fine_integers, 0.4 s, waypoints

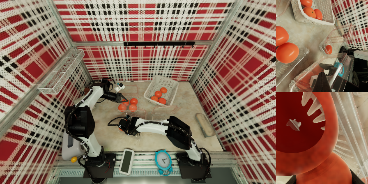R 214 54 29, 39 -15 -91, 56 -75 36, 65. L 352 145 204, 0 -86 -51, -49 -44 75, 0. Camera -51 54 796, 64 0 -77, -1 -100 0
21411,5421,2854,26629,9454,4624,6472,35197,14457,20438,20507,-5340,3019,0

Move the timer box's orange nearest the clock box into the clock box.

21629,5406,3557,26638,9405,4983,5764,35176,14433,20480,20531,-5310,2949,0
